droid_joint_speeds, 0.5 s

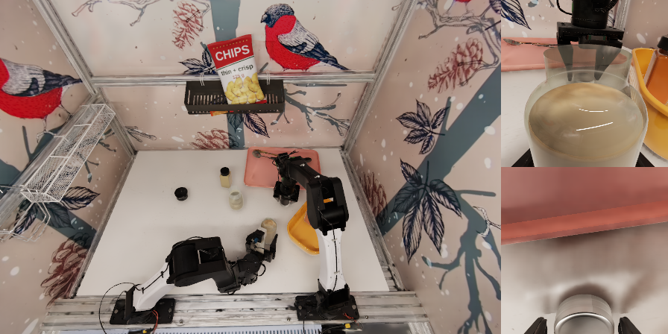R joints 14 126 97 -61 1 28, 409 -210 20, 0 0 -100, -26 -96 0, 49. L joints -74 134 49 77 -46 -12, 245 -122 43, 88 -47 -10, -46 -88 9, 63. Camera -124 -55 883, 65 0 -76, -2 -100 -1

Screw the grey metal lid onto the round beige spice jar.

[0.00, -0.03, 0.06, -0.09, -0.01, -0.01, 0.70, 0.00, 0.00, 0.00, 0.00, 0.00, 0.00, 0.46]
